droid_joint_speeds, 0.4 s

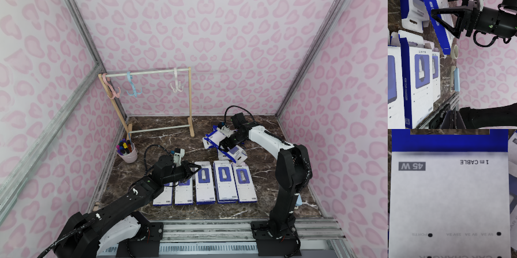R joints 18 110 88 -46 -15 -20, 408 -123 107, 25 36 -90, 68 -73 -10, 89. L joints -38 58 29 9 26 -72, 218 42 196, 39 -86 -31, -1 -34 94, 0. Camera -119 65 876, 64 -1 -77, -1 -100 0

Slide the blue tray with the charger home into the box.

[-0.12, -0.47, -0.53, -0.09, -0.76, -1.14, 0.11, 0.48, 0.86, 0.75, -0.34, 0.81, 1.57, 1.00]
